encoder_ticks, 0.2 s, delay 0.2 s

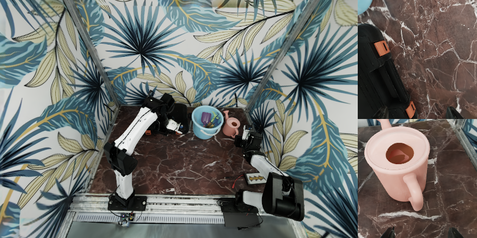R joints -12 75 33 9 -3 -2, 371 -374 121, 82 -12 -56, -14 -99 0, 51. L joints -30 109 122 -91 7 80, 326 99 248, 12 -19 -97, -93 33 -18, 58. Camera -97 47 886, 62 -1 -78, 1 -100 3
1912,2905,2425,2154,2009,2021,51,1706,3288,3441,1018,2125,2960,58

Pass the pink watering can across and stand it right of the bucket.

1906,2903,2419,2132,1998,2016,52,1706,3288,3441,1018,2125,2960,58
